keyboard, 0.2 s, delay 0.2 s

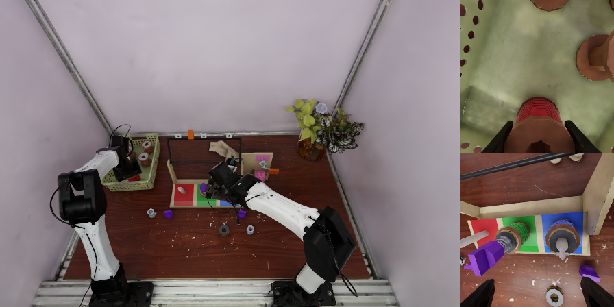R -34 742 425, -23 84 50, 96 27 -1, 90. L -463 853 577, -15 95 28, 89 1 45, 53. Camera 900, -1 77 63, 100 1 0

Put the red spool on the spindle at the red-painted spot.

R> a8 r7 s3 k1 j4 L> d1 r19 s1 x40
